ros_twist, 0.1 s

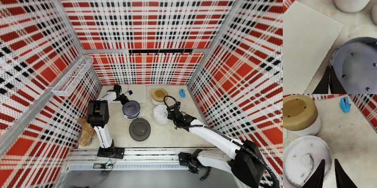R 305 -175 130, 67 -14 -73, -22 -98 -1, 24. L 437 243 77, 32 -46 -83, -83 -56 0, 4. Camera -49 62 796, 64 6 -77, 8 -100 -1

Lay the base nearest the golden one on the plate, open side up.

right_twist: {linear: {x: 0.000, y: 0.000, z: 0.000}, angular: {x: 0.00, y: 0.00, z: 0.00}}
right_gripper: {position: 0.023}
left_twist: {linear: {x: -0.001, y: 0.000, z: 0.005}, angular: {x: 0.00, y: 0.00, z: 0.00}}
left_gripper: {position: 0.000}
